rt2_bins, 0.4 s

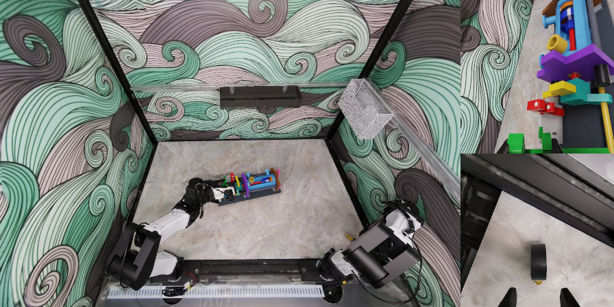R 93 -475 80, -6 -2 -100, -47 88 1, 36. L 330 104 149, 68 -65 -35, -60 -21 -77, 32. Camera -114 61 905, 64 1 -77, -1 -100 -2

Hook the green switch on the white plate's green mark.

0 128 128 128 128 128 128 158 141 132 111 134 92 88 255
